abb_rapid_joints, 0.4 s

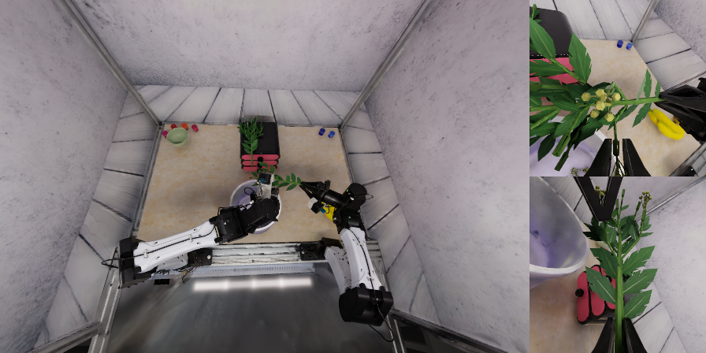R joints -10 48 27 5 -70 -71, 247 -190 253, 50 86 -7, 51 -22 83, 7. L joints -72 82 73 -24 -29 -41, 214 -69 282, 70 -54 -47, -42 -84 35, 8. Camera 3 18 900, 40 -8 -91, -5 -100 6
T_ROB_R: MoveAbsJ [-9.7,47.9,26.8,5.3,-70.4,-70.7], vmax, fine, tool0;
T_ROB_R: g_MoveTo 7.3;
T_ROB_L: MoveAbsJ [-71.6,81.9,72.7,-24.3,-28.7,-41.0], vmax, fine, tool0;
T_ROB_L: g_MoveTo 8.4;

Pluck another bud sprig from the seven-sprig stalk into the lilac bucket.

T_ROB_R: MoveAbsJ [-9.7,47.9,26.8,5.4,-70.9,-70.6], vmax, fine, tool0;
T_ROB_R: g_MoveTo 0.0;
T_ROB_L: MoveAbsJ [-74.1,77.6,71.2,-28.0,-30.3,-42.0], vmax, fine, tool0;
T_ROB_L: g_MoveTo 7.0;
